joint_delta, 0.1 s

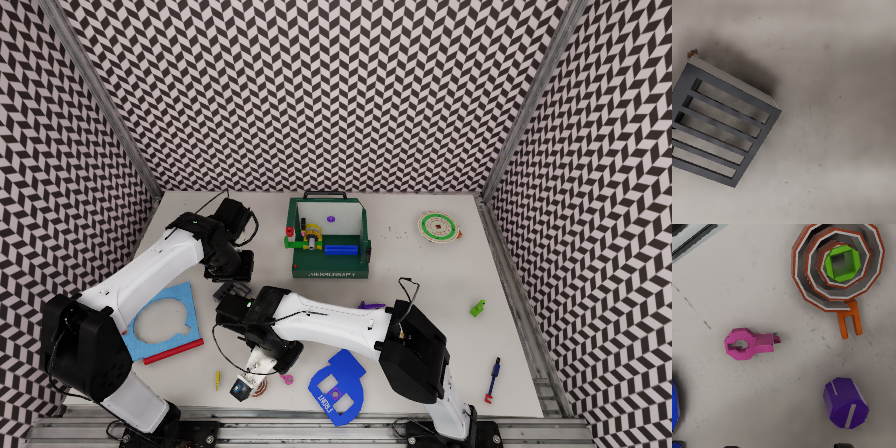R joints 69 116 99 -68 0 -77, 143 75 99, 2 6 -100, 55 83 6, 36. L joints -22 94 81 -64 -3 -22, 321 182 146, 20 -4 -98, -1 -100 4, 36. Camera -109 -52 870, 64 0 -77, 0 -100 0

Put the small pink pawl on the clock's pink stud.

R516523535456498478501 L500500500500500500501
